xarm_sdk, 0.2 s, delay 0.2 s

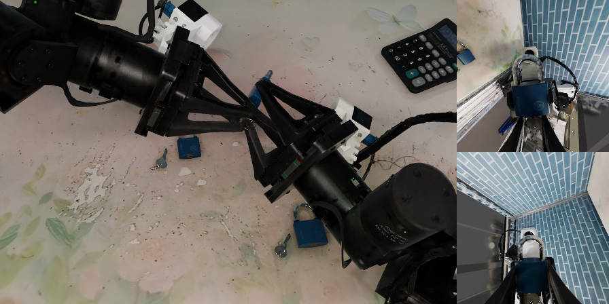R 219 -34 304, 74 63 25, -6 43 -90, 37. L 197 -11 315, -14 -91 -40, -3 -40 92, 22. Camera -117 -12 716, 56 2 -83, 2 -100 -1
right.set_servo_cartesian([219.1, -33.6, 303.9, -74.6, 20.7, -44.2])
right.set_gripper_position(342)
left.set_servo_cartesian([196.6, -10.6, 315.4, 113.6, 1.6, -7.9])
left.set_gripper_position(199)

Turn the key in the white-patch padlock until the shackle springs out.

right.set_servo_cartesian([204.2, -18.1, 316.3, -71.0, 17.9, -36.2])
right.set_gripper_position(0)
left.set_servo_cartesian([219.3, -6.6, 318.8, 115.2, -0.7, -3.2])
left.set_gripper_position(140)
